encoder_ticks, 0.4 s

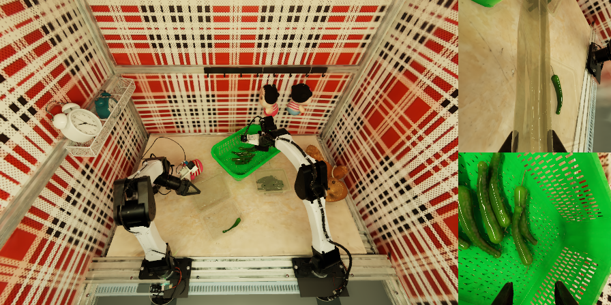R joints 18 138 128 -45 -1 -68, 577 -107 118, 54 21 -81, 84 -12 53, 37. L joints 6 105 70 -71 56 57, 286 199 119, -8 -85 -53, -63 -37 68, 26. Camera -118 59 880, 64 -1 -77, -1 -100 1
2258,3613,3506,1535,2038,1274,37,2115,3248,2841,1238,2680,2694,26

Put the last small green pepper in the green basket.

2374,3405,3309,1420,1989,1315,38,2115,3248,2841,1238,2680,2694,26
